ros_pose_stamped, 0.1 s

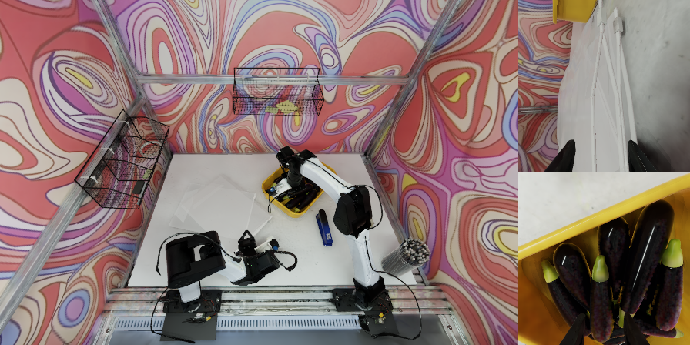R 418 -81 107, 19 -2 -98, 89 42 16, 35. L 225 111 36, 92 10 -37, -34 -25 -91, 44. Camera -137 73 892, 64 -1 -77, -1 -100 0
right_pose: {position: {x: 0.4176, y: -0.0807, z: 0.1065}, orientation: {x: 0.535, y: 0.840, z: 0.042, w: 0.083}}
right_gripper: {position: 0.0350}
left_pose: {position: {x: 0.2252, y: 0.1111, z: 0.0356}, orientation: {x: -0.672, y: 0.483, z: -0.418, w: 0.375}}
left_gripper: {position: 0.0445}

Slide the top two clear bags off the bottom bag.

right_pose: {position: {x: 0.4174, y: -0.0807, z: 0.1065}, orientation: {x: 0.535, y: 0.840, z: 0.041, w: 0.083}}
right_gripper: {position: 0.0342}
left_pose: {position: {x: 0.2302, y: 0.1052, z: 0.0484}, orientation: {x: -0.675, y: 0.463, z: -0.439, w: 0.371}}
left_gripper: {position: 0.0454}
